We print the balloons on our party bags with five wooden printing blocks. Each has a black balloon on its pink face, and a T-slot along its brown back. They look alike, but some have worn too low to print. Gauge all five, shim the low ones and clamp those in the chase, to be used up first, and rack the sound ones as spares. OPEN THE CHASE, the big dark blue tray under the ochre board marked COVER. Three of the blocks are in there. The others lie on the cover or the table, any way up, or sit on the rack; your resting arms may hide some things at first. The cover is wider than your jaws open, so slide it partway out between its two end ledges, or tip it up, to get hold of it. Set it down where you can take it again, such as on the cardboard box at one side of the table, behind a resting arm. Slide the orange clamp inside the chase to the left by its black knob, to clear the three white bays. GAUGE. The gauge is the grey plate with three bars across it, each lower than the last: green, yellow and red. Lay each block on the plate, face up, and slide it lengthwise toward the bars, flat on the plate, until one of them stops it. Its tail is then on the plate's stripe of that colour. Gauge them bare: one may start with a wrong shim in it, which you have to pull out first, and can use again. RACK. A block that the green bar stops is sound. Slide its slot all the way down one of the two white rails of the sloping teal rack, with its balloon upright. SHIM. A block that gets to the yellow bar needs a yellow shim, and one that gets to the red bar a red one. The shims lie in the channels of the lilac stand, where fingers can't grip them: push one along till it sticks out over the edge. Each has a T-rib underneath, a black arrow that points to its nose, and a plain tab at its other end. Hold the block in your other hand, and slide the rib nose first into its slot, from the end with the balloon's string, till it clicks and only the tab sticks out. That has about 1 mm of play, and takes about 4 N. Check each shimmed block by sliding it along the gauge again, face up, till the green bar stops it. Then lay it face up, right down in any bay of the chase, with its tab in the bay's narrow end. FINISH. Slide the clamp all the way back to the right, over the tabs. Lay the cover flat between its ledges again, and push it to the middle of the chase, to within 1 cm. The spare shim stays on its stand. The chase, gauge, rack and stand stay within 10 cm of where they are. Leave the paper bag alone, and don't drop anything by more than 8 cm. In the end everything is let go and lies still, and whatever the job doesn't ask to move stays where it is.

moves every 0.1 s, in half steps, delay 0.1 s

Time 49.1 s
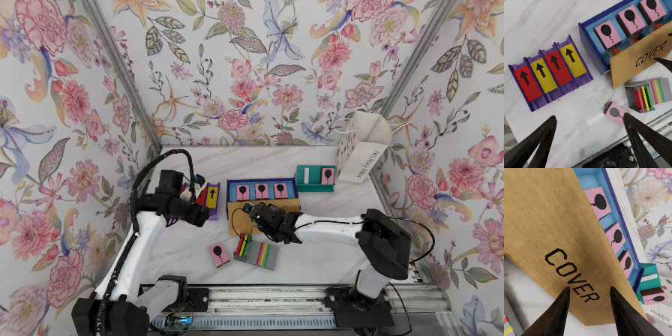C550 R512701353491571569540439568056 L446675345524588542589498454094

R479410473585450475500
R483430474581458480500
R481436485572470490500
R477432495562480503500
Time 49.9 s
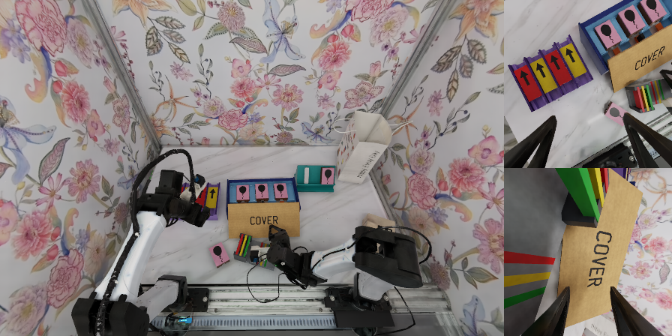C550 R516709340476544587480411540056 L446675345524588542589498454094

R467436527526508540500
R468428523521508539500
R473430521518508536500
R475432521516508533500
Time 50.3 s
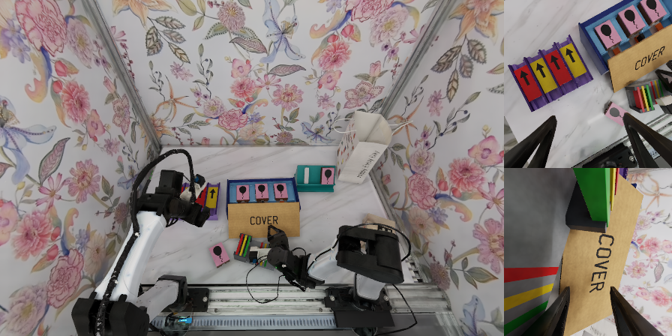C550 R514710341475539589482408535056 L446675345524588542589498454094

R477436519515508531500
R480438519515508531500
R478440518514508529500
R479448516511506526500
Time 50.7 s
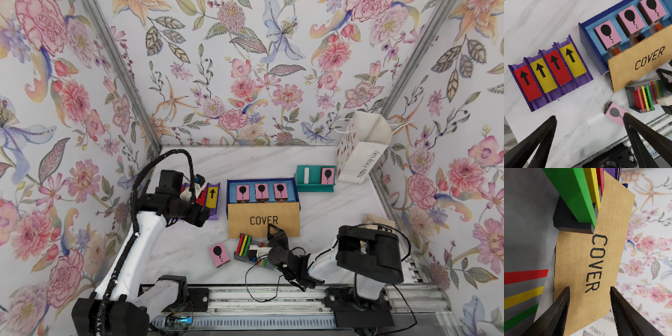C550 R514708342475535590486407533056 L446675345524588542589498454094

R481458512508504524500
R485468508505502518500
R490478505503500511500
R493486502502500507500
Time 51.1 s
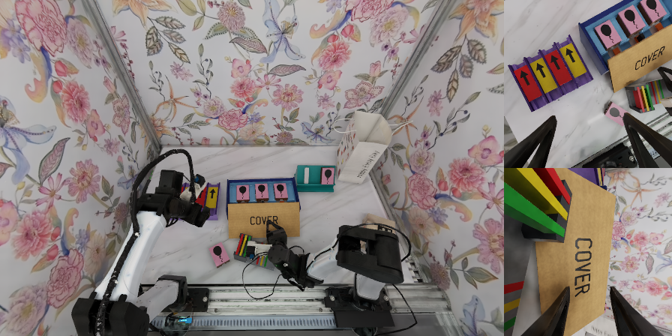C550 R512703343474530592494405529056 L446675345524588542589498454094

R496492502
R497496500
hold
hold
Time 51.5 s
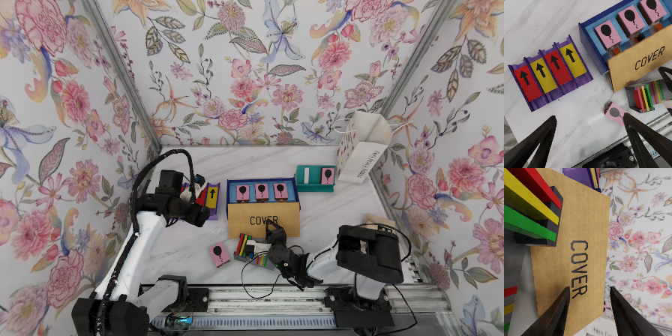C550 R511702343473529592496404529056 L446675345524588542589498454094

hold
R499478499500498500494 L523498513493514496460
R499456499500500500494 L548498525484528494460
R503426500499496501500 L587494547474550484460
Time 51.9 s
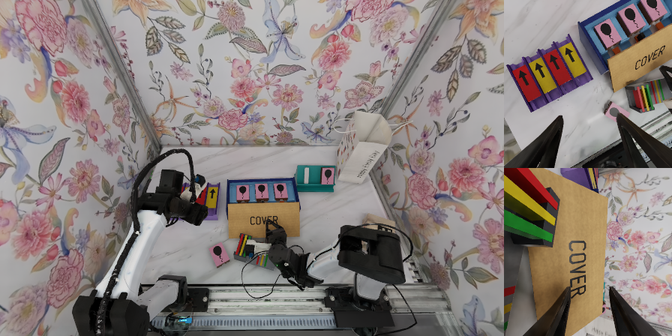C550 R511699343473528592498404528052 L447676346525589539588496452066

R507414501496492502500 L616486558469568477480
R521430506492472512500 L636488562465576467490
R530452511488452522500 L644494554462580462500
R536478511486434530500 L649502545459578456500
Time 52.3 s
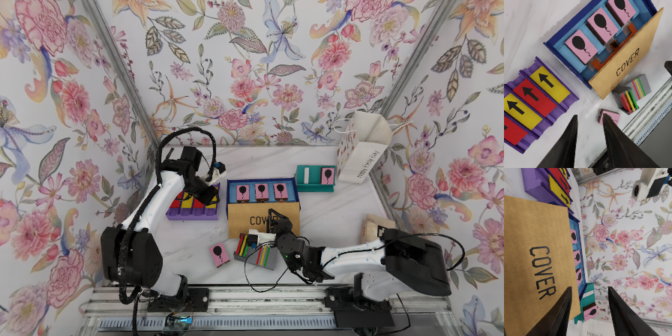C550 R513680346465522591511404527050 L463677360541590514569479431036

R524488498485422537500 L653504538456576451500
R504480487486410547500 L639518517460564452500
R493468478488404554500 L623530496461552456500
R489464468488404554500 L585536467469532469500
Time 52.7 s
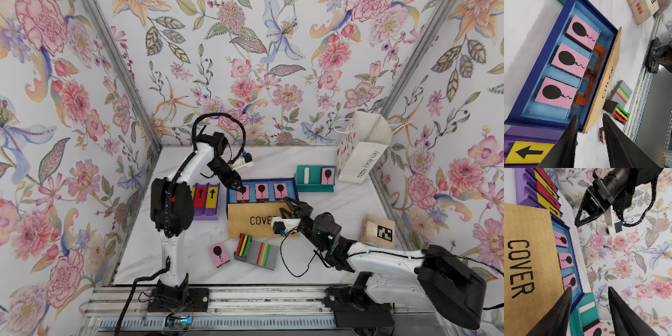C550 R524674353442515580523409534050 L486683374556580481535456418036

R487462458488406554500 L558532464479518478500
R482468451491416546500 L535524465487508485500
R485472451492428539500 L527524476492504488500
R484474453495448526500 L521510486498502490500
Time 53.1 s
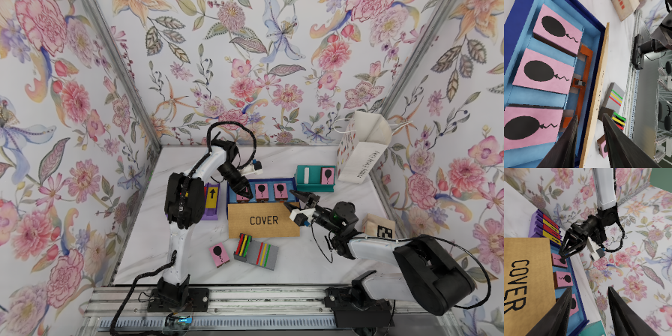C550 R526669355417500556532418547050 L494691370560573467523445420036

R486480460498464514500 L517498491498502490500
R489488471498476509500 L515488492498500493500
R494500483494486503500 L512484490497500492500
R495506490493490502500 L511484488495500493500
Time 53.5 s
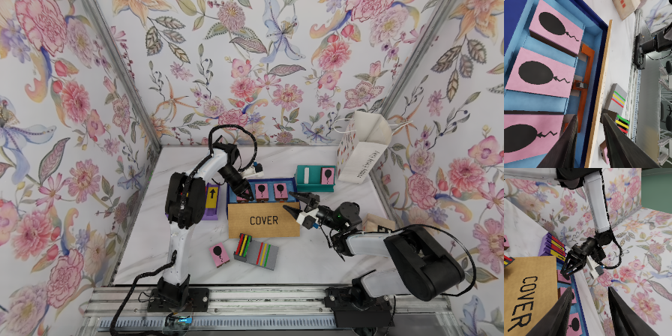C550 R524665350409492542531420551050 L495694370560573468522445419036

R496512496492494500500 L511484488495500493500
R499512499493496499500 L509486487496500496500
R499510501494498497500 L505488488
R500506503 L502490491
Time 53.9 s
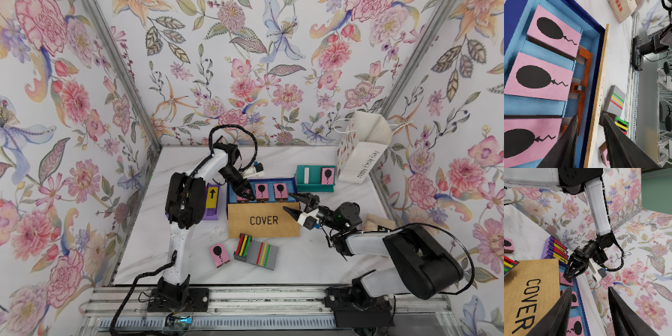C550 R524665348408492539530421554050 L496693370562571467521444420036

R499506501 L498490493
R499508501 L497492497
R500506500 L497494497
R500504500
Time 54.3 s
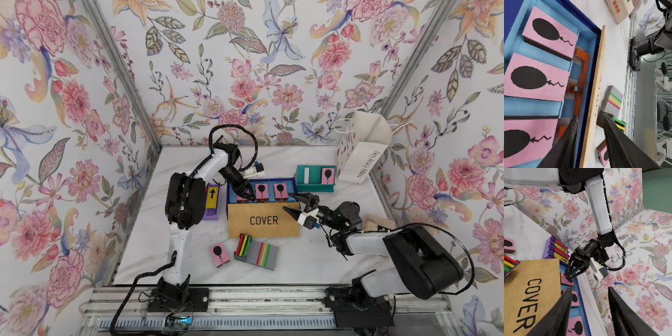C550 R524666349408493538529421555050 L497692369562571466521443420036

hold
hold
hold
hold
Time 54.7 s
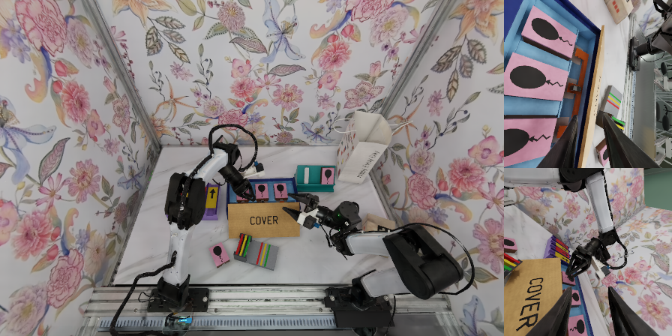C550 R524667349408494538529422556050 L497692368562570466521443420036

hold
L504510498500502500500
L508516494500502497500
L515524489
L524528489500504494500
L527522495504504493500
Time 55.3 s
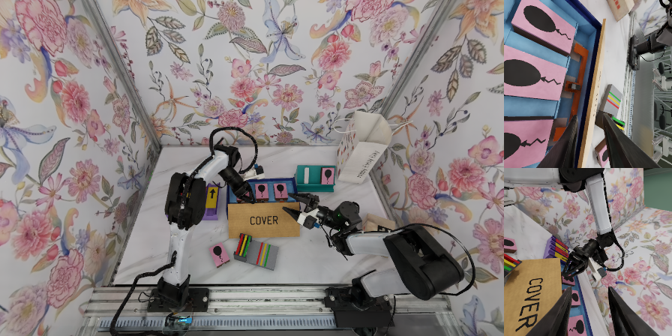C550 R524666349408494538529422555050 L497695366562570464521441422036

L527516500505502494500
L523518502504500496500
L524518503504500496500
L524516503505500494500
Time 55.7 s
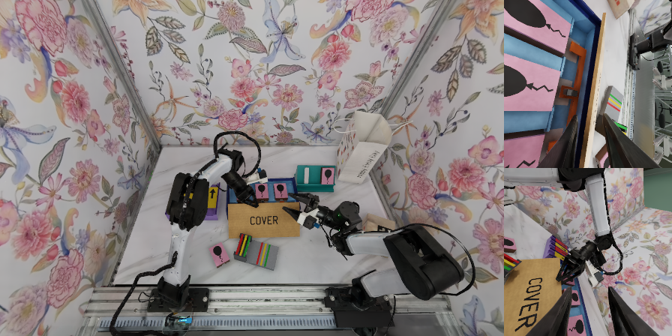C550 R524666349408493539529422555050 L500698364562569463519441422036

L523516502506500497500
L519512503506500497500
L516508506506500497500
L512504508506500497500
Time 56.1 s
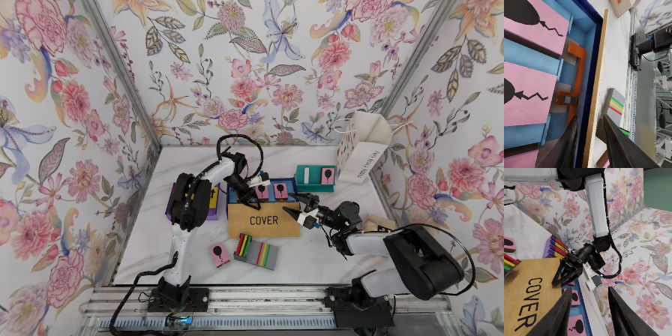C550 R524666349408493539529422555050 L502700363562569463519441422036

L509502508506500497500
L507502507
L506500505
L507500504
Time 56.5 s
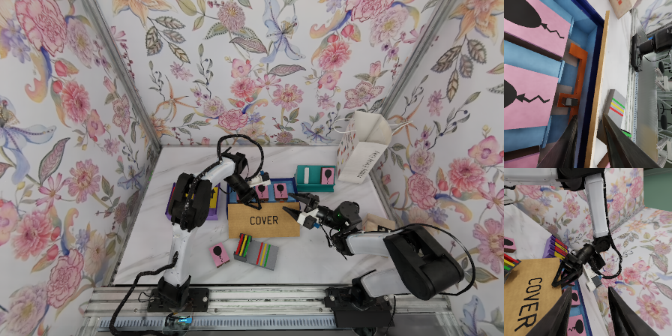C550 R524666349408493539529422555050 L503700364562569463519441422036

L507500504
L506500503
L504498504
hold
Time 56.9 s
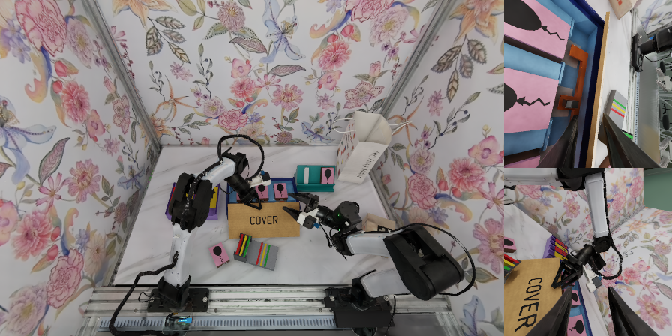C550 R524666349408493539529422555050 L503701364563569464518442421036

hold
hold
hold
L500498497500500500481
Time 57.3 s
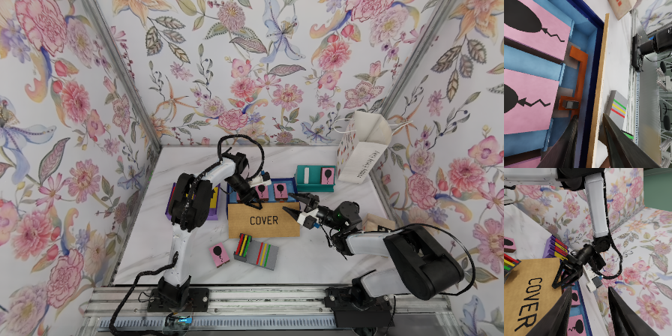C550 R524666349408493539529422555050 L503701364563569464518442420036

L501496496500500500481
L501496496500500500490
hold
L500496492499500499482
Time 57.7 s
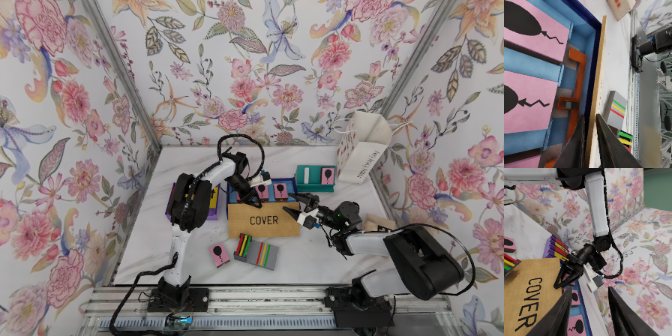C550 R524666349408493539529422555050 L504700364563569465518443420018

L501494484496500499482
L499490477496500502488
L499502477496500507492
L499508475496500507494
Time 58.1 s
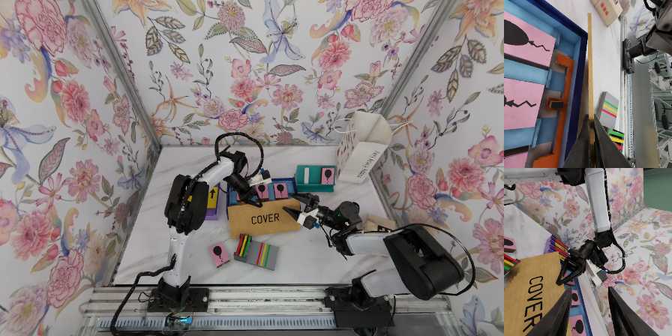C550 R524666349408493539529422555050 L504694361567565463514441420006

L500500467496500507495
L501494463493500507495
L501492460489500506495
L500490462483500506495
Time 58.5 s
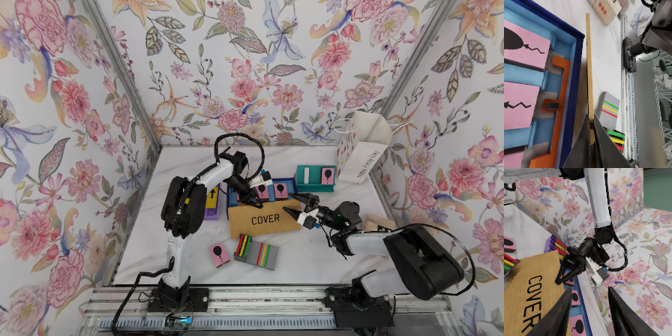C550 R524666349408493539529422555050 L505693359566567466512445417006

L498490460482498505495
L498492463479498505495
L498494463479498505495
L497496465478498507495
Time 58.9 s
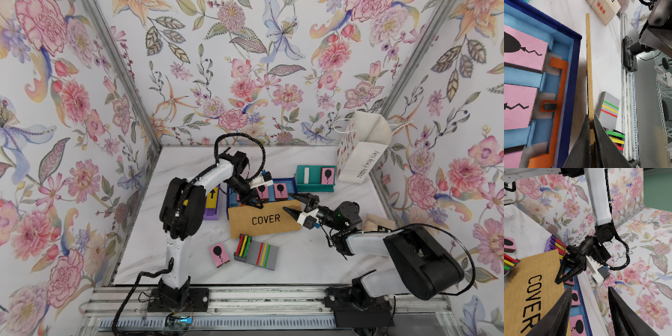C550 R524666349408493539529422555050 L505692359566567467512447416006

L497496465478498507495
L497496465478498507495
L497496465478498507495
L497486468479496505495
L496476469479496505495
L495464476483496504495
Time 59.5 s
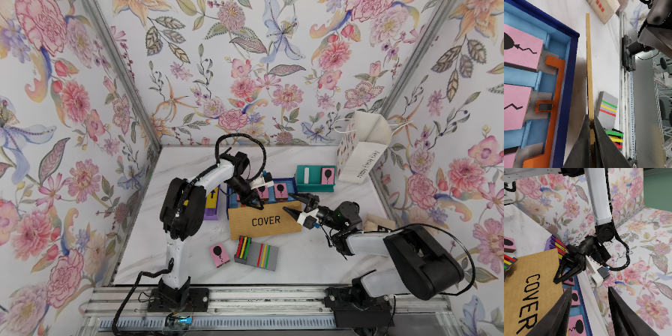C550 R524666349408493539529422555050 L505692357565567465512445417006

L496452483487498502495
L498452490490498499495
L498456493493498499495
L497470492493498499495
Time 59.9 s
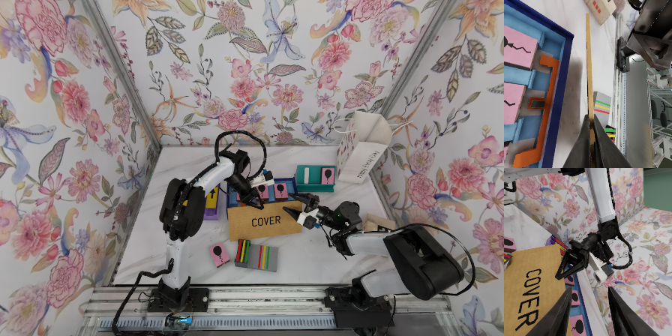C550 R524666349408493539529422555050 L505687355564567463514442420006

L497480492494500500495
L497484492
L497484494
L497486494
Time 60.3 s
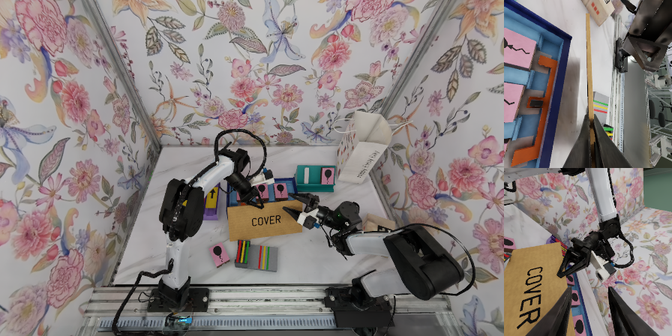C550 R524666349408493539529422555050 L505686355564566462514441421006

L498488496
L498490496
L497494497
L499496499
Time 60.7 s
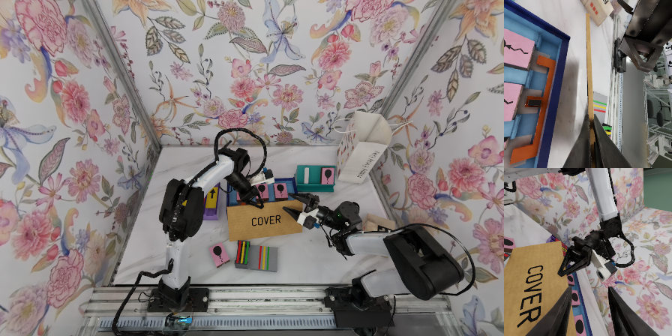C550 R524666349408493539529422555050 L505685354564566461514440421006

hold
hold
hold
hold
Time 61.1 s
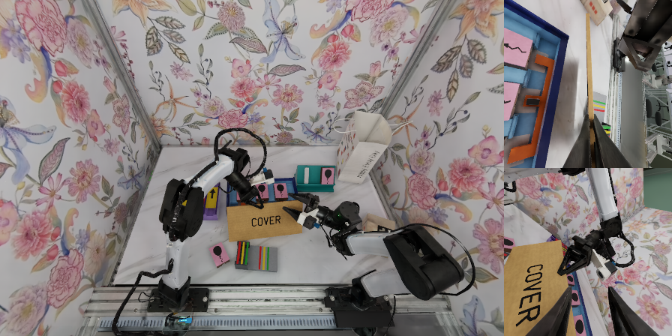C550 R524666349408493539529422555050 L505684354564566461514440422006

R508488497497502503500 L497482506500498497495
R517474491494504503500 L493466507
R519468488493504502500 L485446516479480499495
R519474491487506499500 L478438526465464500495
R511502500481504497500 L469446539452448502495
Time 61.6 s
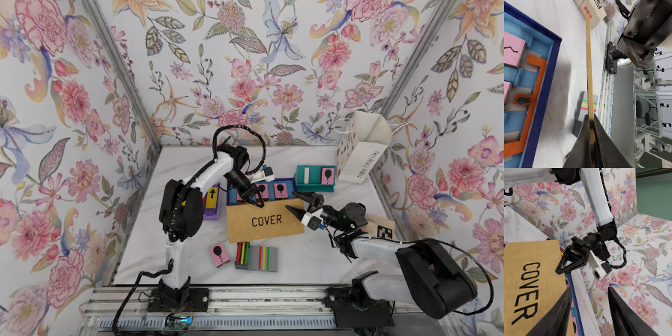C550 R526659346409489540532420551050 L505677352566562458517432429006

R505520507479502497500 L466460542442440504495
R501528514480502495500 L469474542436438504495
R499524513484502496500 L472478545436438504495
R500518511487502499500 L471486546438436503495
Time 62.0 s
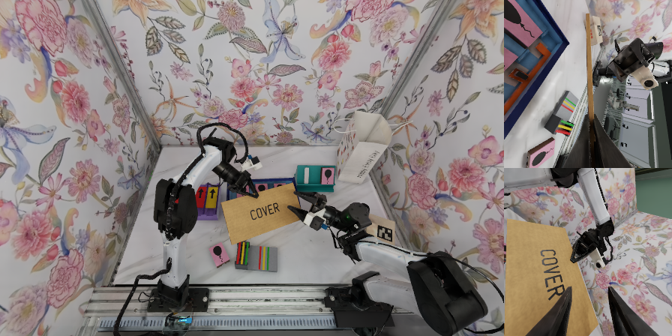C550 R527659345409491540531421553050 L499668356578549462536414464006

R500514511490502499500 L466492545436436504495
R500510508492502500500 L467498548439436504495
R500504506 L468498555442434504495
L470504556446438505495
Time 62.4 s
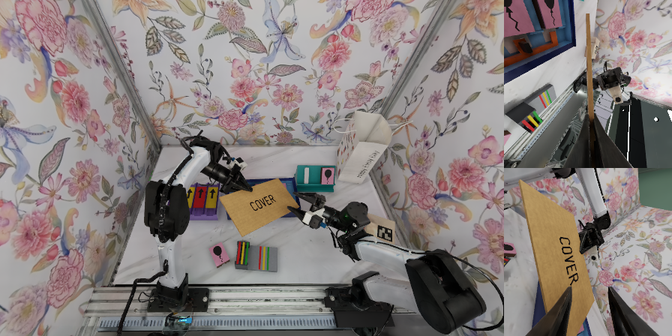C550 R527661346409494541531424557050 L494664358588538472543411514006

L471504558452442505495
R494504503 L477508558466452504495
R490508505 L481512553475460504495
R483516506 L488514549492474503495
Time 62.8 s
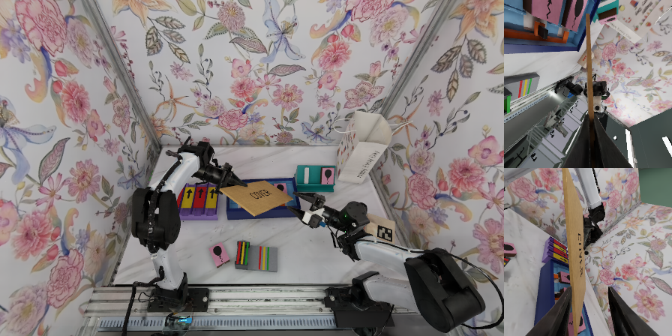C550 R527662347410495542531425558050 L490662360593533486535423553006

R480514506507500501500 L492514544504484504495
R476510502509498502500 L495516538514492505495
R479506502511498502500 L493518534517496505495
R483498501513498504500 L493518531520496505495
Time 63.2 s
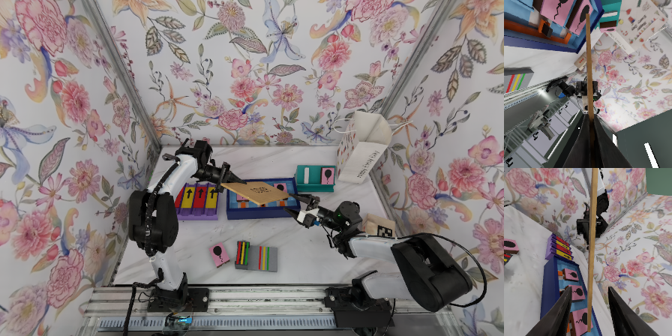C550 R525668349410498543531427561050 L490662362594533490531429563006

R487492499516500504500 L493518531521498503495
R490484496516500504500 L493518529520498505495
R493480493514498502500 L495516523517498505495
R495482493514498502500 L497516519514500505495
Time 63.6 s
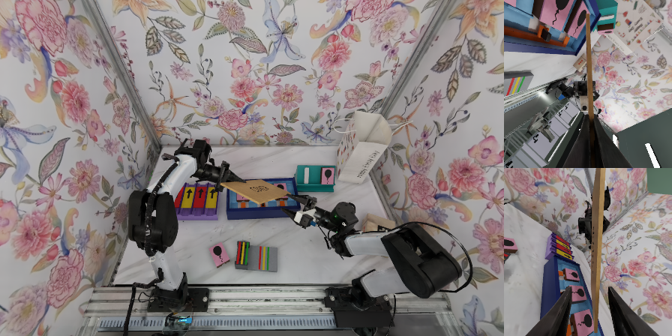C550 R523670350410497543531427561050 L489662363594533492530427561006

R495484493511498502500 L499514513512500505495
R495484493511498502500 L499508510509500502495
R495486493510498501500 L500506506
R494490495510498501500 L500504503
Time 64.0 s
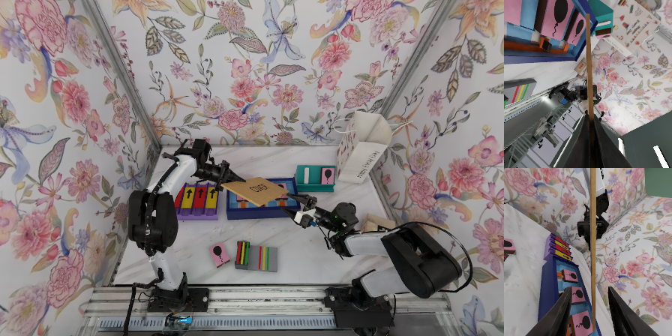C550 R523669350410496543532426559050 L489664365594535495532424556006

R497492497507498501500 L500504500
R499494499
hold
hold
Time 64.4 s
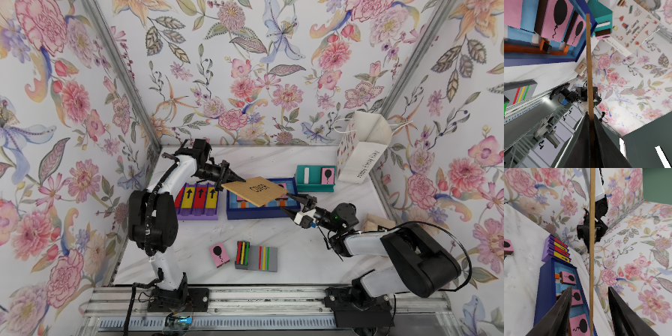C550 R523668349410494542532424557050 L489664366594535495532423556006

hold
hold
R487498505500502500500
R475492510
R460486520500504503494
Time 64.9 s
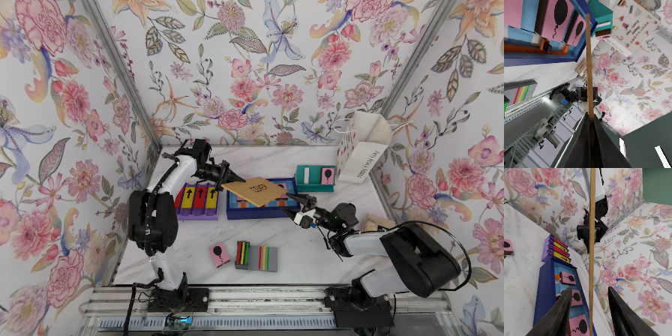C550 R522667349409493542532424556050 L489664365594535495532423556006

R453486530499508501494
R456496533497510500500
R463498531496510499500
R474504528496510499500
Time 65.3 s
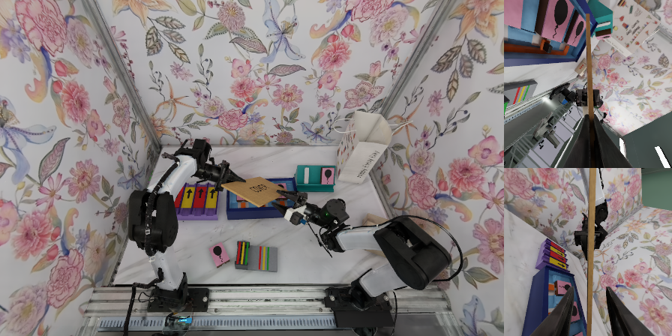C550 R514664352409491541533423555045 L489664366594535495532423556006

R481506523494508497500
R489508517494506497500
R495508512496504499500
R499508507
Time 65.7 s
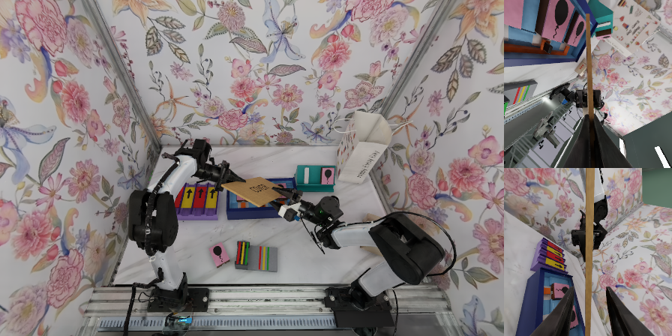C550 R510664354410491543534423554045 L489664366593535495532423556006

R499508507
R499502504
R499502504
R500502503
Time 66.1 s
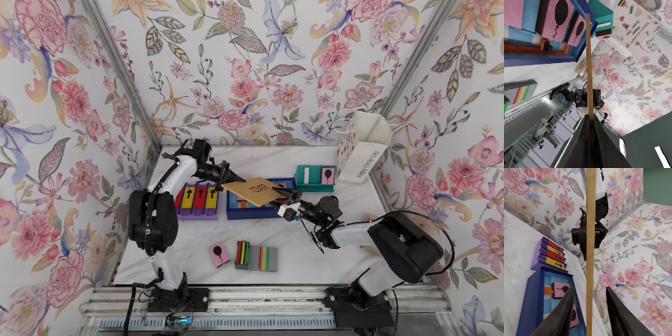C550 R510664355410492544534424555045 L489664366593535495532423556006

hold
hold
hold
hold
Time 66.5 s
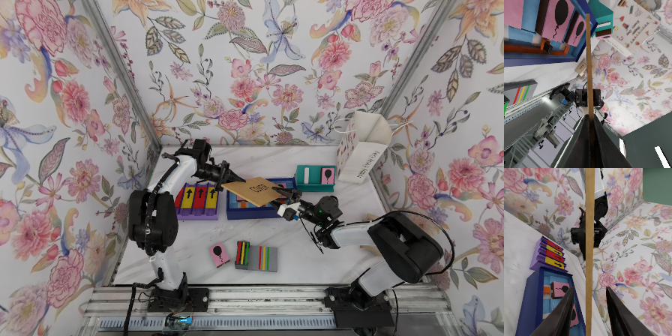C550 R510664355411492544534424555045 L489664366593535495532423556006

R500502500499500499460
R500502500499500499460
R500500500500500500477
R500496500500500500494
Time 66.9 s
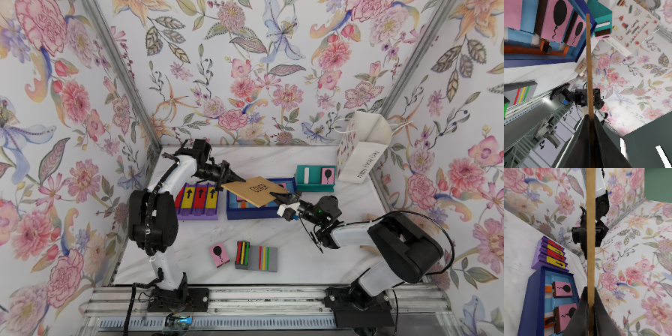C550 R510665355411493544534424556006 L489664366594535495532423555006

R500496500500500500495
R500496500500500500495
hold
hold
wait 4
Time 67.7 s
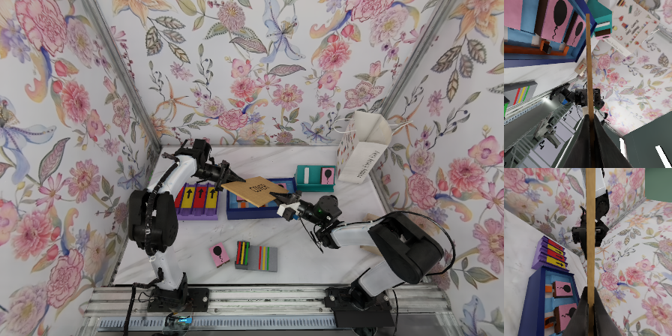C550 R510665355411493544533424556006 L489664366594535495532423555006

hold
hold
L501500499499500501540
L501500499499500501540
L501500499500500500532
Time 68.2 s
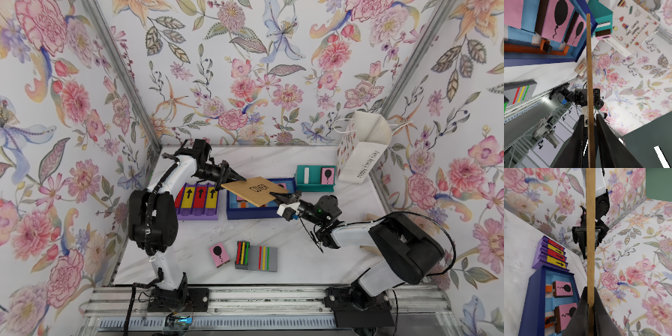C550 R510665355411494545533424556006 L489664366594535495531424557031

R501496499 L501500499503502500506
R501496499
R501496499
R501496499
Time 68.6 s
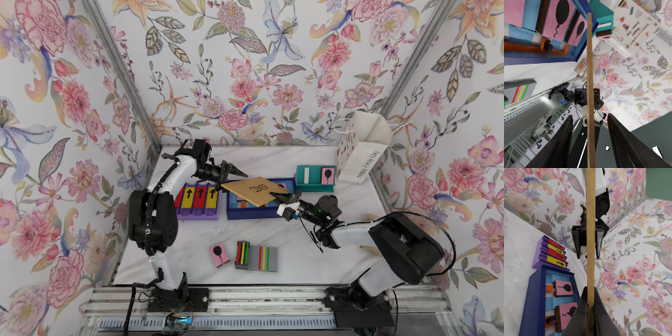C550 R510665355411494545533425556006 L489664366594535495531424557049

R501496499
R501496499
hold
hold
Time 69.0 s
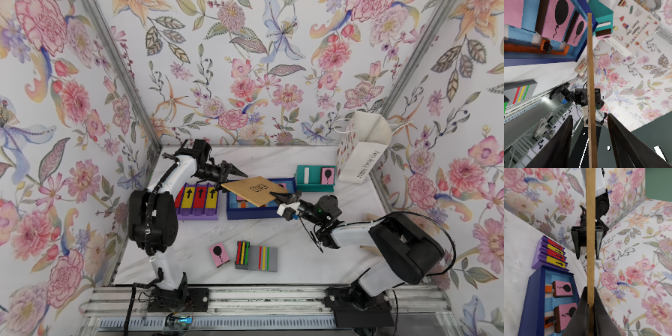C550 R510665355411493545534424556006 L489664366594535495532424556049

hold
L476490502
L452480505
L415466506510500501500
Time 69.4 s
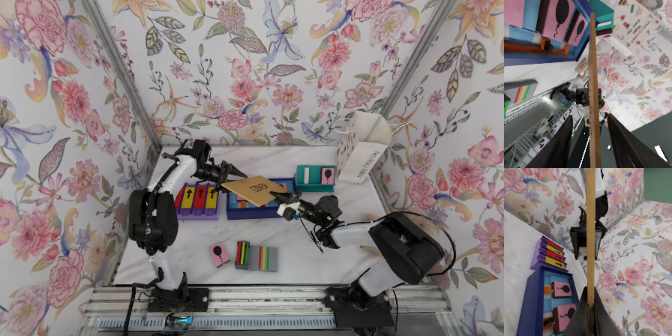C550 R510664355411492545534424555006 L488664366593535494532424556049

L390454502521500503500
L407476466535514518500
L434502433545526536500
L457530414552536553500
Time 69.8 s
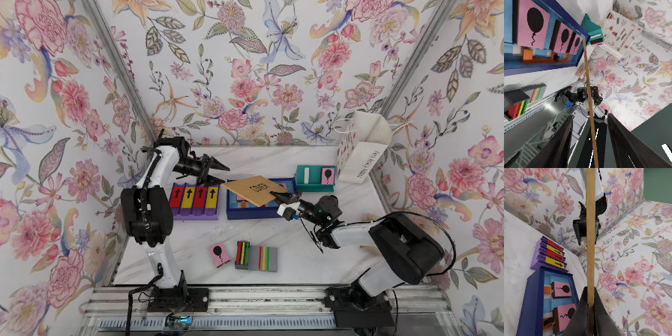C550 R510664355411492545534424555006 L472660368593538500533418547049

L465532408558540561500
R509480502490506499495 L457532423566540567500
R516458506483512498495 L448538441574538571500
R539426511459528495495 L435546462578536572500
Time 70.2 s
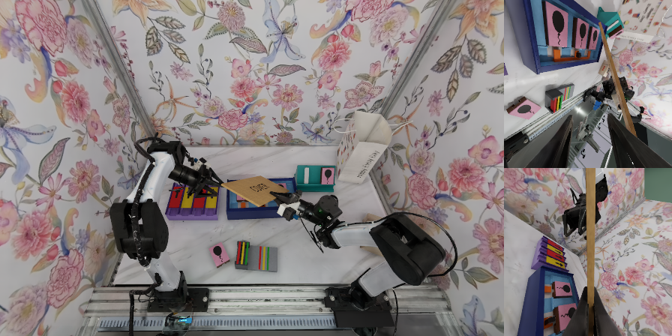C550 R511663355411493545534425556006 L467664356580560497560422517049

R559410524437544491495 L424548476579534573500
R578430531419558485495 L422546485581532577500
R586474533403566479495 L420542489583530579500
R593546532390572469495 L425536493578526577500
